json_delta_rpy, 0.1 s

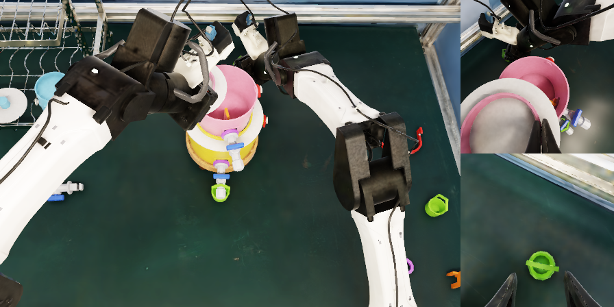R 606 -90 58, 58 40 -71, 57 -82 0, 51. L 390 1 262, 44 -52 -74, -76 -65 1, 3. Camera -4 4 866, 43 -6 -90, -3 -100 5

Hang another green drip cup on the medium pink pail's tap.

{"right": {"position": {"x": -0.3, "y": 0.0, "z": -0.7}, "grip": 0.55}, "left": {"position": {"x": 0.1, "y": -7.4, "z": -0.8}, "rotation": {"roll": -0.1, "pitch": 0.0, "yaw": -0.3}, "grip": 0.00}}
